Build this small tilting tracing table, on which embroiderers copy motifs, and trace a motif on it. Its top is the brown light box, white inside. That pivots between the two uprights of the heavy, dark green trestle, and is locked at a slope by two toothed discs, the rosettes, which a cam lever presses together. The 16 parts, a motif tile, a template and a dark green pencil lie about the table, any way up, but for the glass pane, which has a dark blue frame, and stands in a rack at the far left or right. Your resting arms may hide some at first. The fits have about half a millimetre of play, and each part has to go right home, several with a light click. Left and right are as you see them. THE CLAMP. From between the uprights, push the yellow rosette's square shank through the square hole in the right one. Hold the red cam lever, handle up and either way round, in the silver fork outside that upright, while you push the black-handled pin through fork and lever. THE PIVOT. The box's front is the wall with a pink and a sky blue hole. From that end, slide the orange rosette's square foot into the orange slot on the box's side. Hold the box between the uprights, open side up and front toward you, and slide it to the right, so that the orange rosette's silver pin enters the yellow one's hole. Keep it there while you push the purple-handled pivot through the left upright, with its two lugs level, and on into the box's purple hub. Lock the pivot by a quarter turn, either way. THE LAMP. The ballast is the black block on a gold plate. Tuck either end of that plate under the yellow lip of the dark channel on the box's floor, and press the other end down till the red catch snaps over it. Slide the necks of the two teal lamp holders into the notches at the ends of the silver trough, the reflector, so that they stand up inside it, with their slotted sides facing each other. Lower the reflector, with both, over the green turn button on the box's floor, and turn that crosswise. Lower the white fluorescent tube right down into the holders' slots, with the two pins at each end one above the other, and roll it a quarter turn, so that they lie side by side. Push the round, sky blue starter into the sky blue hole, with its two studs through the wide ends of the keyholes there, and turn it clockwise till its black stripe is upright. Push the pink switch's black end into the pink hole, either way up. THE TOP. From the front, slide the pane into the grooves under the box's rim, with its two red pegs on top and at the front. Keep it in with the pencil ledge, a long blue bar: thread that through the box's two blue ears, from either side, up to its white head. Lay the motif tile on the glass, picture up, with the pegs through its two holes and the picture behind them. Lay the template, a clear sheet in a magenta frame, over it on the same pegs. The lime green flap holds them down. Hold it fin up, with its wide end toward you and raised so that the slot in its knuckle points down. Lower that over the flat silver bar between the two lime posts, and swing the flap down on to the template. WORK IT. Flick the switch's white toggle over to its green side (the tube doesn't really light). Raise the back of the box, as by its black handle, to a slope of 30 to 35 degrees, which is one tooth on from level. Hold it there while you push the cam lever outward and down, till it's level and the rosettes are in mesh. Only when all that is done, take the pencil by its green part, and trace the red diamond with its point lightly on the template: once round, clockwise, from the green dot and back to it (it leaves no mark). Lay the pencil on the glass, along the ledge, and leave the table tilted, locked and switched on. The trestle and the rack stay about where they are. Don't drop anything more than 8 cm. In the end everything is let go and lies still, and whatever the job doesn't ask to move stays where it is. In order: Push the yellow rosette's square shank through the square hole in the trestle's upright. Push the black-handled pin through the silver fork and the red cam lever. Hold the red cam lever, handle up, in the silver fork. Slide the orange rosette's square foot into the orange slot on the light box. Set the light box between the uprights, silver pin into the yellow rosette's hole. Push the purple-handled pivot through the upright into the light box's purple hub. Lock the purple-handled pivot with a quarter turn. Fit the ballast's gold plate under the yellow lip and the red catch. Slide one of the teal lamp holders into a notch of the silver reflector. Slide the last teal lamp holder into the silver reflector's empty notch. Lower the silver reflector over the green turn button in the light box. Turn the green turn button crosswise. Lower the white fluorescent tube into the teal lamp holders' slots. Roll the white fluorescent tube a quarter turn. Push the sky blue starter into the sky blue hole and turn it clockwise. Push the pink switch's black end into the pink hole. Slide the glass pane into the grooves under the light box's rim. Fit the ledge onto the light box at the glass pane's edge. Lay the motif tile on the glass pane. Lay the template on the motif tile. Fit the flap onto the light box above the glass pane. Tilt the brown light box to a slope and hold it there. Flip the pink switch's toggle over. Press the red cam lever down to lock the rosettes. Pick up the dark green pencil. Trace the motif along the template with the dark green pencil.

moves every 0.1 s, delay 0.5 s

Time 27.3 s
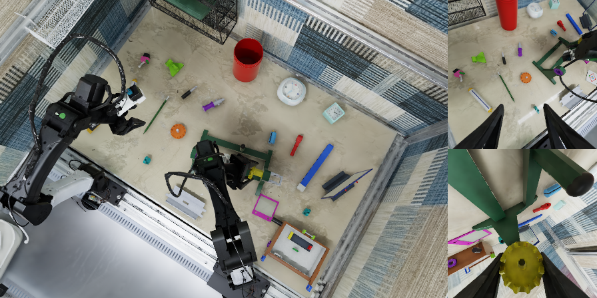C580 R526773279579561512528447580057 L433740319557580519547487413061

hold
hold
hold
hold
